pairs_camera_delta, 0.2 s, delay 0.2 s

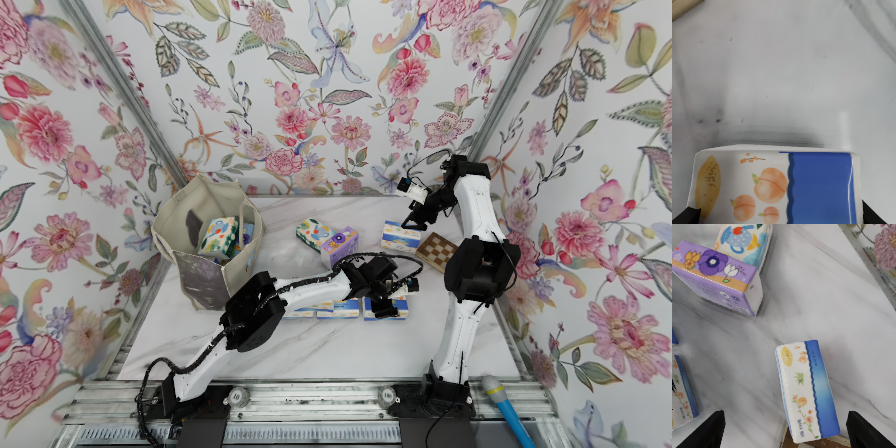R 233 -25 796, -50 35 79, 44 -69 58, 87. L 182 243 779, 63 49 60, 1 77 -64, 78. Camera 793, 0 -64 -77

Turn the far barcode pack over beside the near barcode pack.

R: position x=+0 y=-2 z=-2 rotation rx=+0.4 ry=+0.1 rz=+0.0 grip=-1 | L: position x=-5 y=-4 z=+0 rotation rx=-0.3 ry=-0.3 rz=+0.1 grip=-6
